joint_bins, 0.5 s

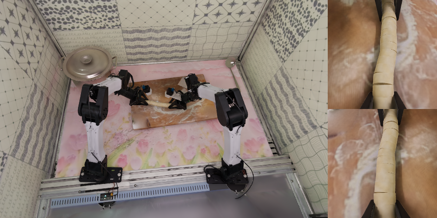R joints 20 122 81 -29 -45 -59, 380 -34 35, -3 75 -67, 100 -2 -7, 24. L joints -10 125 87 -45 47 79, 396 108 39, -4 -75 -66, -100 5 1, 23. Camera -185 20 944, 51 -1 -86, 1 -100 2

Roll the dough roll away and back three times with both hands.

125 146 160 109 127 122 63 129 148 162 112 128 130 62
